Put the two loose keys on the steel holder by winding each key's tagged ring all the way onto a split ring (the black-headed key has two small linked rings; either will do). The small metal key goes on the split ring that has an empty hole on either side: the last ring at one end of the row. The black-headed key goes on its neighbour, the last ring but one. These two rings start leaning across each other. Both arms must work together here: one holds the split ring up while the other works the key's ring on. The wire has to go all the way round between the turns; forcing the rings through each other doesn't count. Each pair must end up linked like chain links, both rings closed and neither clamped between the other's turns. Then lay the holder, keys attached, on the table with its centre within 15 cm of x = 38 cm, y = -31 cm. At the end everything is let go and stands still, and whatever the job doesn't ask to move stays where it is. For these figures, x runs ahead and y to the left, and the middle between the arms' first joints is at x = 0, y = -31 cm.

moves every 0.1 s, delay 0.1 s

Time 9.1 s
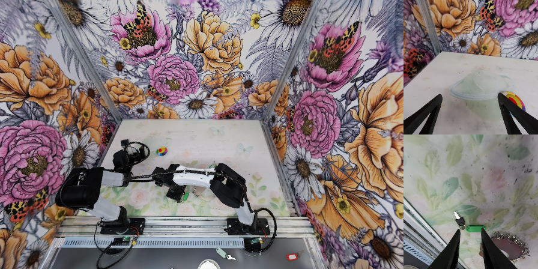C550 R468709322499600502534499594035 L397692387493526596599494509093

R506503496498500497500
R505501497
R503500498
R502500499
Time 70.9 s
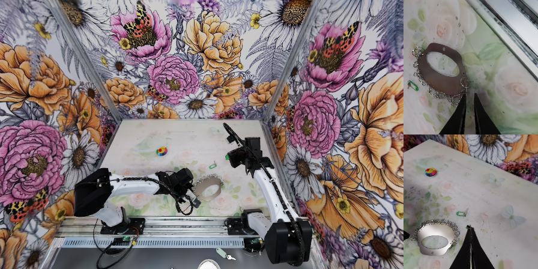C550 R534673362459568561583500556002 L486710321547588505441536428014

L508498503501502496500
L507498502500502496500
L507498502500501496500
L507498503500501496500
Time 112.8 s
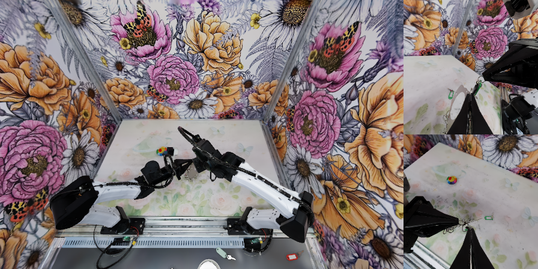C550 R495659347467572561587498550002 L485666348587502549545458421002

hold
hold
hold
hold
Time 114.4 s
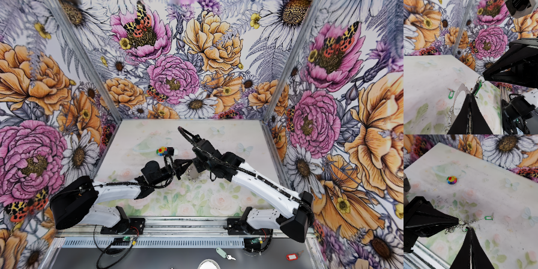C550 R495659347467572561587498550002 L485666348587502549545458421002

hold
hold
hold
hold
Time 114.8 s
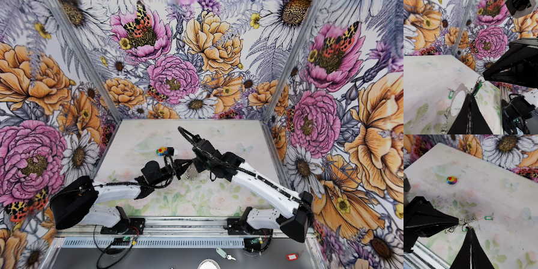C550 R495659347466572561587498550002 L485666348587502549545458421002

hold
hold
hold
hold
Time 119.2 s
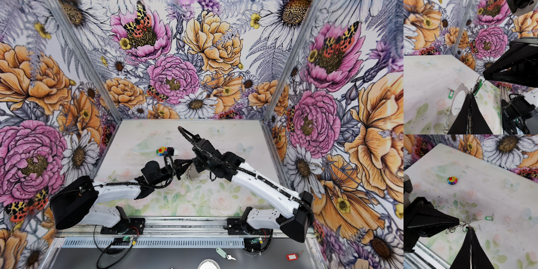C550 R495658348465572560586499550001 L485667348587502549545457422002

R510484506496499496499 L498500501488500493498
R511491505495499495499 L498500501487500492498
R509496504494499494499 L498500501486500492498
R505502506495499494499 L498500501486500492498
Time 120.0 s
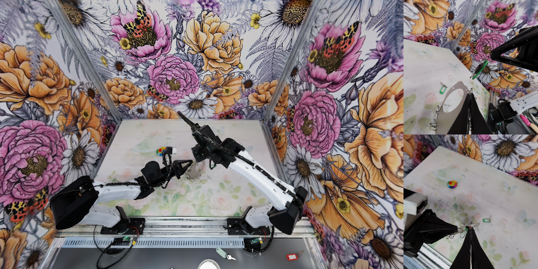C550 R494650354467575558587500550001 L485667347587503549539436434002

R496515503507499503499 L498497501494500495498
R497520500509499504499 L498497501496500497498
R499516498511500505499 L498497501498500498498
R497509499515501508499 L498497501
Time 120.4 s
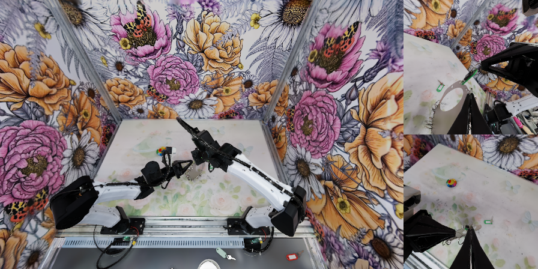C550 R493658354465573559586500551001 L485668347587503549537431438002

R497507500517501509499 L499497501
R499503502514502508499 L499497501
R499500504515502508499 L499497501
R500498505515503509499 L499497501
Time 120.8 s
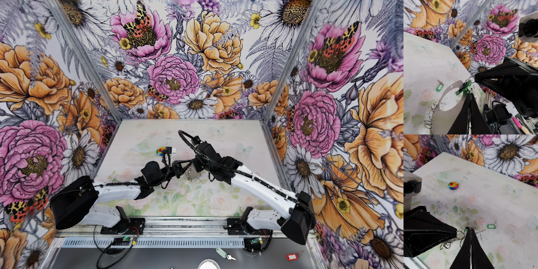C550 R492663352460564566585500552001 L485668348587503549537430439002

R502501502515502508499 L499497500
R502500502514502507499 L500497500
R502496503512502506499 L500497500
R501494502510502505499 L500497500
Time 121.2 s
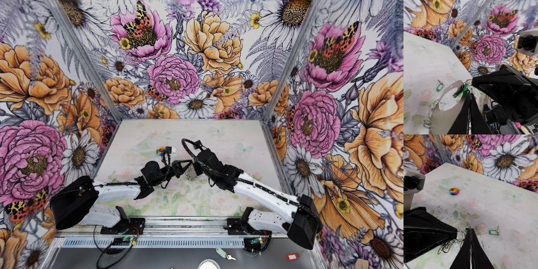C550 R492665351456554572586500552001 L485668348587503549536429439002

R502494501508502504499 L500497500
R502496499507502502499 L500497500
R503499498506502501499 L500498500
R505501499504502500499
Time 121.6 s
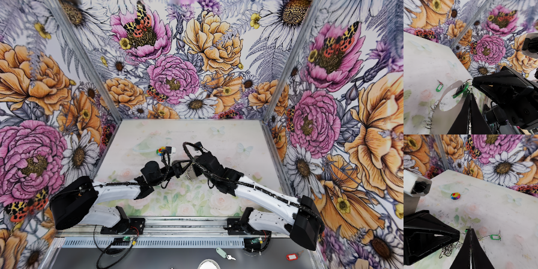C550 R491664351454547575586500552001 L485667348587503549536429439002

R506501500503502500499
R507501501503502500499
R506501501503502500499
R506502500502502499499
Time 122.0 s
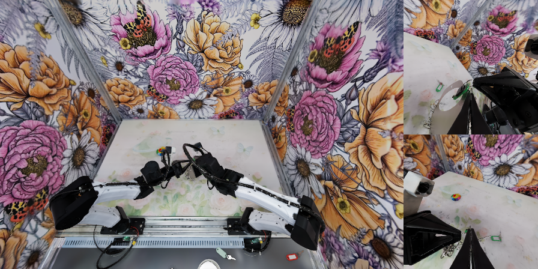C550 R490663351454545576586500552001 L485667348587503549536429439002

R506503500502502499499
R505502500
R504502500
hold
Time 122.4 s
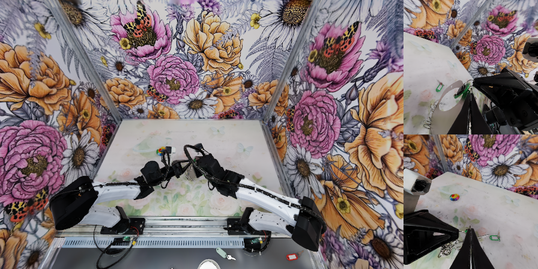C550 R492664351455544578586499550001 L485667348587503549536429439002

hold
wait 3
R499501499
R498502497
R498502496
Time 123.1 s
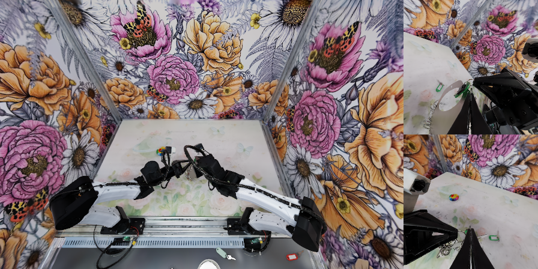C550 R492664351456544578587499550001 L485667348587503549536429439002

R498502496
R498501498
R498501498
R497501498
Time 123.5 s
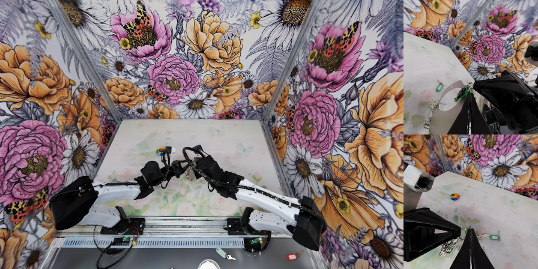C550 R491664350455544578586498551001 L485667348587503549536429439002

R497501498
R497501499
R497502499
R496502499
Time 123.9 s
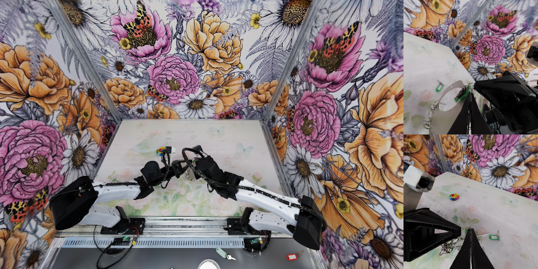C550 R491664349456543579587497550001 L485667348587503549536429439002

R496502499
R496502499
R496502499
R497502499
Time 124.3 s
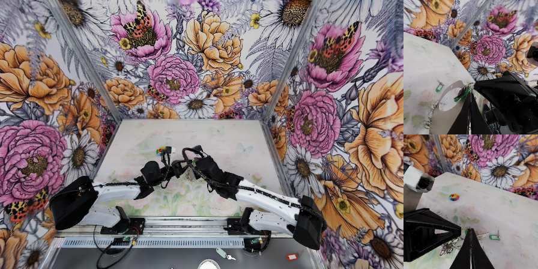C550 R491664349456543579587497549001 L485667348587503549536429439002

R497501499
R497501499
R497500499
R498500499
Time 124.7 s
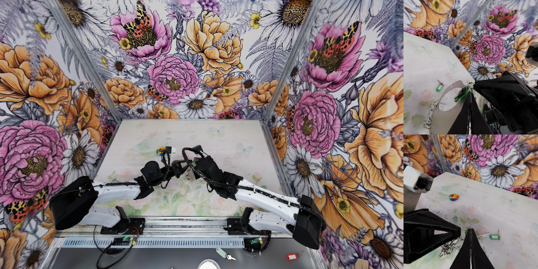C550 R491665350457544579587498549001 L485667348587503549536429439002

R498499499
R498499499 L500498500
R498499499 L500498500
R498499499 L500498500
R498499499 L500498500
R498499499 L500498500
R498499499 L500498500
R497499498 L500498500
R496499497
R496498496 L500498500
R497498496
R498497495
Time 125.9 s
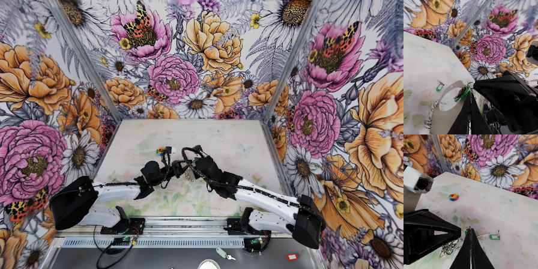C550 R491664350457544579587498548001 L485668348587503549536429439002

R498498494
R499497493
R500496493
R499497493
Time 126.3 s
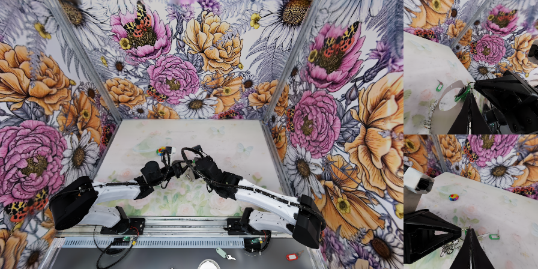C550 R491664349458544579588497548001 L485667347587503548536429439002

R499497494
R499497494
R499497494
R499497494
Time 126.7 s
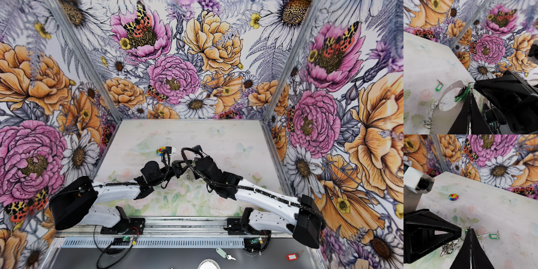C550 R491664349458544579588497548001 L485667347588503548536429439002

R499497495
R498498497
R497498498 L499501502
R497499498 L499502502
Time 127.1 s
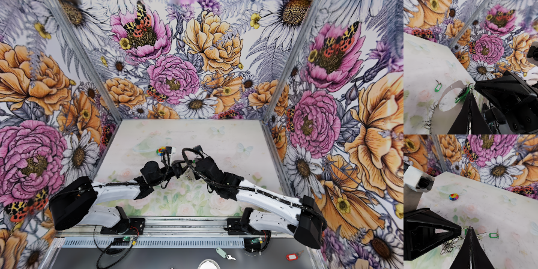C550 R491664348458544579588497548001 L485667347588502547535429438002

R497499498 L499502502
R497499498 L499502502
R497499498 L499501502
R497499498 L499502502
R497499498 L499502502
R497499498 L499501502
R497499498 L499501502
R497499498 L499502502
R497499499 L499502502
R497499499496499499499 L499502502
R497498499493499497499 L499501502
R497499499490499495499 L499502502
R497503499488498494499 L499505502
R497506499486498493499 L500509503497499502499
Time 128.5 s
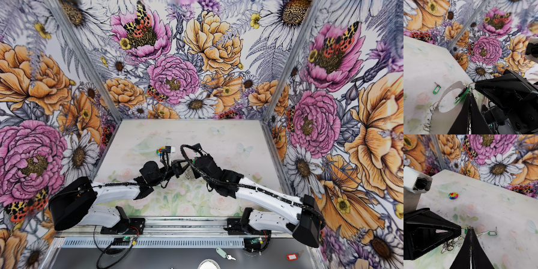C550 R491661348460549578588496547001 L485665347588499547533430437002

R497507498485498493499 L500510503497499503499
R498507498485498494499 L500510502497499503499
R498507498485498494499 L500510502497499503499
R498508497488497496499 L500510502497499503499
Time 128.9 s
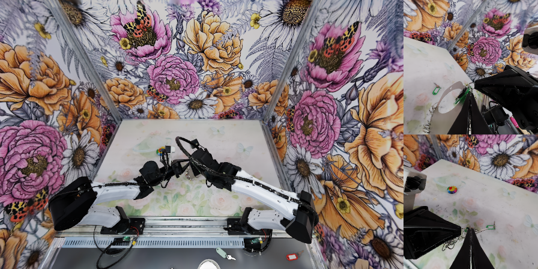C550 R491661349465560572588496547001 L485664347588499547533430437002

R498508497492497498499 L499511502497499503499
R498508496494498500499 L499511502497499503499
R498506497496498500499 L499510502497499502499
R498505497496498500499 L499509502497499502499
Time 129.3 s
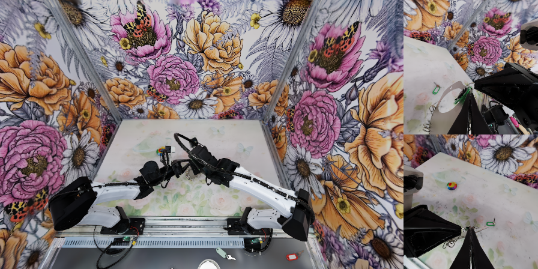C550 R491661349466565568588496548001 L485665347588499547533430437002

R497505497496498500499 L499509503497499502499
R497505498496498500499 L499509502497499502499
R497505498497498500499 L499509503497498502499
R497505498497498500499 L499509503497498502499
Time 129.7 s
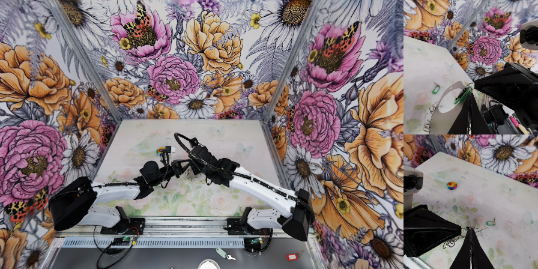C550 R491661348466565568588496547001 L485665347588500547533430437002

R497505498497498500499 L498509503497498502499
R497505498497498501499 L498508503498498502499
R497504498497498501499 L498508503498498502499
R497504498497498501499 L498507503498498502499
R497504498497498501499 L498507503498498502499
R497504498497498501499 L498507503498498502499
R497503499498498501499 L498507503498498501499
R497504499498498501499 L498507503498498501499
R497503499498498501499 L498507503498498501499
R497503499498498501499 L498507504498498501499
R497503499498498501499 L498507503498498501499
R496503499498498501499 L498507503498498501499
R497503499498498501499 L498507503501498503499
R497503498498498501499 L498507503505498505499
R497503498498498501499 L498506503508498507499
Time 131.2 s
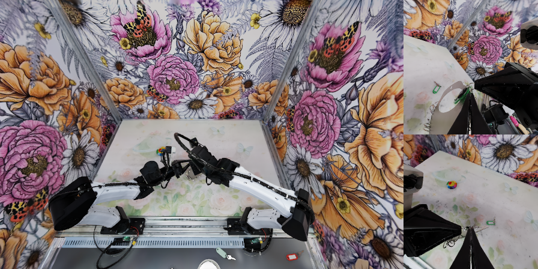C550 R492662348466566567588496548001 L485665346588500547534430437002

R497502498498498501499 L498506503510498508499
R497502498498498501499 L498506504511498509499
R497502498498498501499 L498506504511498509499
R497501498498498501499 L498506504512498509499
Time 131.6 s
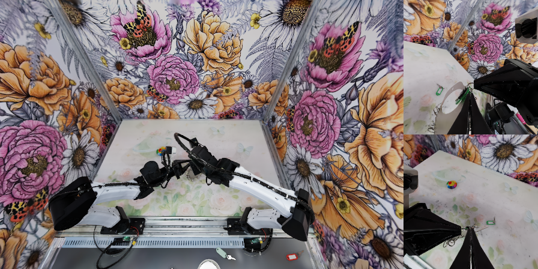C550 R492662348467566567588496548001 L485665346588500547537438431002

R497501497498498501499 L498506504512498510499
R497501497498498501499 L498506504509498508499
R497501498498498501499 L497506504506498506499
R497501498498498501499 L497506504503498504499
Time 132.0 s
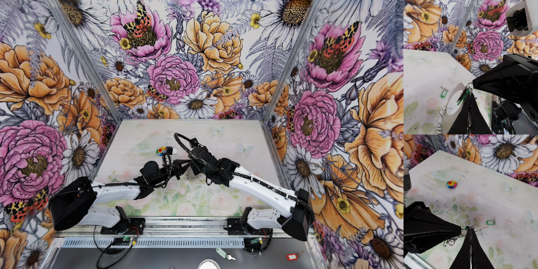C550 R492662348467566567588496548001 L486665346589500546539447425002

R497501498498498501499 L497506504501498503499
R497501498498498501499 L497506504501498503499
R497501498498498501499 L497506504500498503499
R497501498498498501499 L497506504500498503499
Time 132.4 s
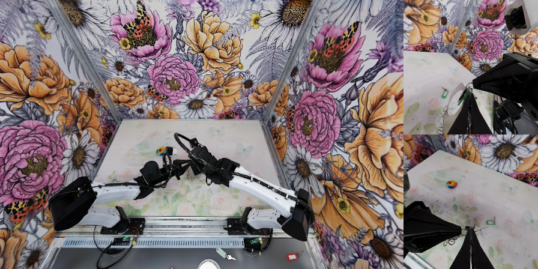C550 R492662348467566567588496548001 L486665346589500546540449424002

R497501498498498501499 L497506504500498502499
R497501498498498501499 L497506504500498502499
R497501498498498501499 L497506504500498502499
R497501498498498501499 L497506504500498502499
R497501498498498501499 L497506504500498502499
R497501498498498501499 L497506504500498502499
R497501497501498503499 L497506504500498502499
R498500497503498504499 L497506504500498502499
R498500497506498506499 L498506504500498502499
R498500496508498506499 L497506504499498502499
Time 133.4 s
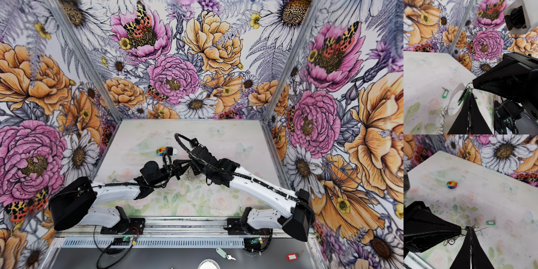C550 R492662348466565568588497548001 L486665346589500546540450424002

R498499496509498506499 L497505504499498502499
R498498497510498506499 L497505505499497502499
R497497498511498506499 L496504506499496501499
R497496498511498507499 L496503506500496501499
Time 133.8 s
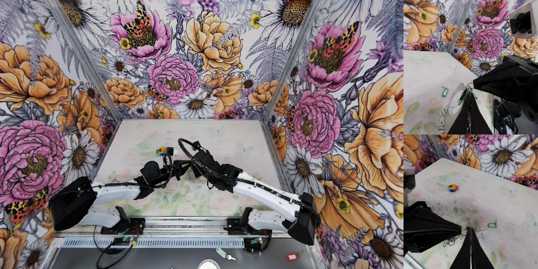C550 R492663347463559572588498548001 L486666346589502545540450423002

R497495499509498505499 L495502507500496501499
R496495499506498504499 L495502507500496500499
R496495500505498503499 L495502507500496500499
R496495500504498503499 L495502507500496500499
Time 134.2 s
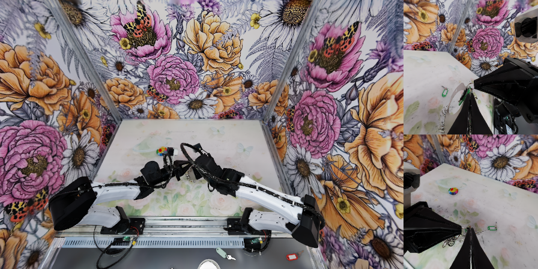C550 R492663347461554575588497548001 L486666345589502545540450423002

R496495500504498503499 L495502507500496500499
R496495500504499503499 L495502507500496500499
R496495500504499503499 L495502507500496500499
R496495500504499503499 L495502507500496500499
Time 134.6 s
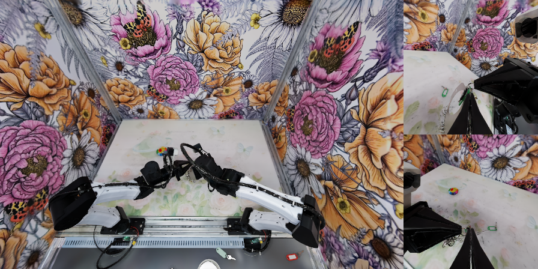C550 R492663347461554575588497548001 L486666345589502545540450423002

R496495500503498503499 L495502507499496500499
R496495500503498503499 L495502507499496500499
R496495500503498503499 L495502507499496500499
R496495500503498503499 L495502507500496500499
R496495500503499503499 L495502507499496500499
